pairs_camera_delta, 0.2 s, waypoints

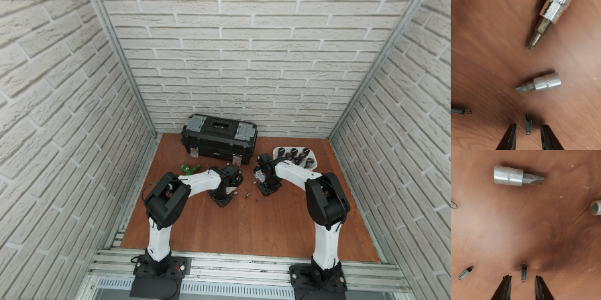R 210 219 916, 1 64 76, 88 -38 30, 25. L -23 260 893, 1 64 77, 70 54 -46, 21. Camera 870, -1 -64 -77

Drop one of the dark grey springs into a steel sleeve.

R: position x=+2 y=+10 z=+10 rotation rx=+0.3 ry=+1.6 rz=+2.1 grip=-1 | L: position x=-3 y=+0 z=-6 rotation rx=-0.7 ry=-0.3 rz=+0.4 grip=+1
